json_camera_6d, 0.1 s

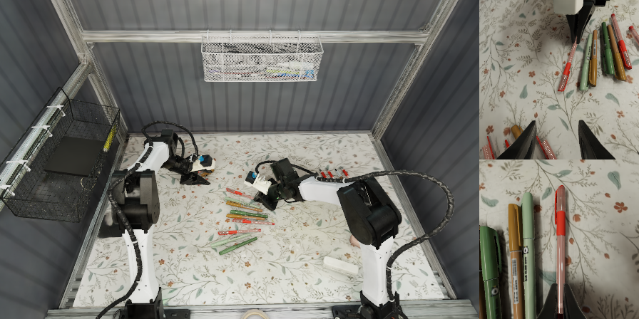R 66 146 1000, -59 30 75, 40 -70 59, 8. L -117 64 972, 75 38 54, -9 87 -49, 46. Camera 877, -1 -64 -77
{"right": {"position": [0.066, 0.146, 1.000], "rotation": [-0.706, -0.645, -0.292, 0.399, -0.703, 0.589], "gripper": 0.008}, "left": {"position": [-0.117, 0.064, 0.972], "rotation": [0.655, -0.319, -0.685, -0.088, 0.868, -0.489], "gripper": 0.046}}

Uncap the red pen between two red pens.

{"right": {"position": [0.077, 0.124, 0.969], "rotation": [-0.708, -0.626, -0.326, 0.369, -0.722, 0.585], "gripper": 0.004}, "left": {"position": [-0.080, 0.072, 0.973], "rotation": [0.634, -0.281, -0.720, -0.147, 0.871, -0.469], "gripper": 0.046}}
